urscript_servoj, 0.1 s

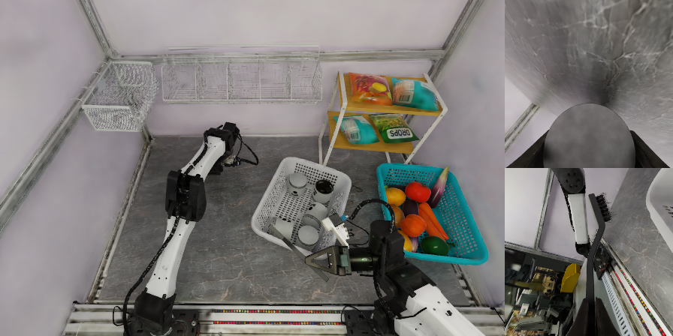R joints 21 34 13 -2 -66 47, 115 -96 189, 2 99 -14, 37 -14 -92, 8. L joints -17 153 144 -72 -35 63, 544 244 54, 28 51 -81, -92 -10 -38, 65. Camera -120 39 852, 63 2 -78, 1 -100 -2
servoj([0.3694, 0.5984, 0.2271, -0.0329, -1.1558, 0.8184]) # right
rq_move(232) # right
servoj([-0.3008, 2.6651, 2.5153, -1.2625, -0.6094, 1.1054]) # left
rq_move(76) # left

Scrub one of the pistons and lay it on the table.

servoj([0.3694, 0.5984, 0.2271, -0.0340, -1.1558, 0.8184]) # right
rq_move(255) # right
servoj([-0.2931, 2.6873, 2.4983, -1.2407, -0.6906, 1.0855]) # left
rq_move(112) # left
